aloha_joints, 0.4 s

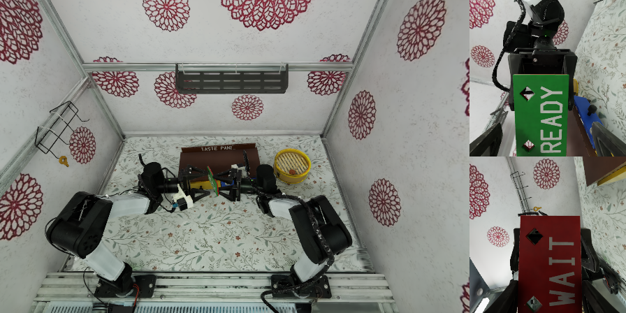R joints 23 94 39 50 -59 102, 295 -14 218, 12 99 -4, -25 0 -97, 60. L joints -20 97 40 51 64 79, 301 32 210, 9 -100 -3, -27 1 -96, 92. Camera -139 -87 894, 64 1 -77, 0 -100 -1
[-0.346, 1.684, 0.692, 0.894, 1.118, 1.380, 0.99, 0.407, 1.647, 0.689, 0.872, -1.030, 1.782, 0.65]

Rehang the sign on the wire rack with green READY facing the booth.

[-0.387, 1.713, 0.718, 0.933, 1.047, 1.362, 1.00, 0.407, 1.647, 0.689, 0.872, -1.030, 1.782, 0.54]
